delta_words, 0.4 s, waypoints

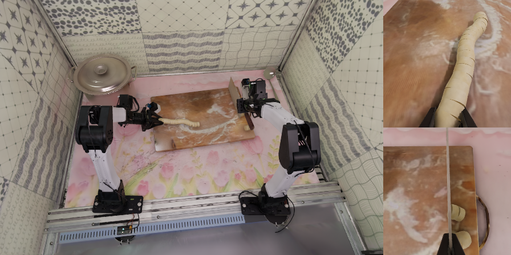R 259 839 630, -14 78 61, 98 2 20, 3. L -137 909 576, 85 48 22, 25 0 -97, 26. Camera 944, 2 86 51, 100 -2 0

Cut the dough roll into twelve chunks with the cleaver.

R left 1 tipright 1 close 3 L right 0 tipaway 0 close 1
